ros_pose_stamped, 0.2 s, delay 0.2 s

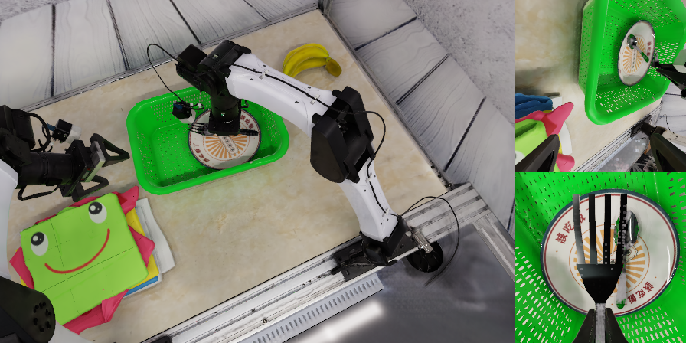R 400 -95 104, 7 3 -100, 88 -48 4, 7. L 377 172 167, 5 -63 -77, 7 -77 63, 87. Camera 4 2 809, 34 -15 -93, -42 -91 0
right_pose: {position: {x: 0.4001, y: -0.0946, z: 0.1036}, orientation: {x: 0.860, y: 0.509, z: 0.038, w: 0.002}}
right_gripper: {position: 0.0066}
left_pose: {position: {x: 0.3766, y: 0.1717, z: 0.1673}, orientation: {x: 0.941, y: 0.042, z: 0.010, w: 0.336}}
left_gripper: {position: 0.0868}

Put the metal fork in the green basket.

right_pose: {position: {x: 0.4076, y: -0.0826, z: 0.0503}, orientation: {x: 0.862, y: 0.504, z: 0.045, w: 0.005}}
right_gripper: {position: 0.0000}
left_pose: {position: {x: 0.3766, y: 0.1717, z: 0.1675}, orientation: {x: 0.941, y: 0.042, z: 0.010, w: 0.336}}
left_gripper: {position: 0.0872}
